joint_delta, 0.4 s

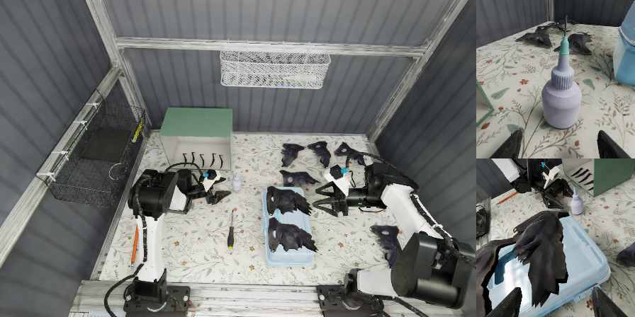R joints -15 79 56 -61 -61 -67, 262 -216 194, 25 85 -47, 88 -40 -26, 62. L joints -8 128 48 56 59 20, 408 103 35, 34 -92 -21, -94 -35 1, 66. Camera -114 58 877, 62 -1 -78, -1 -100 1

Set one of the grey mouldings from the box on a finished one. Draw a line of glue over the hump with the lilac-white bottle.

R503504505476493497499 L498495502492501510499
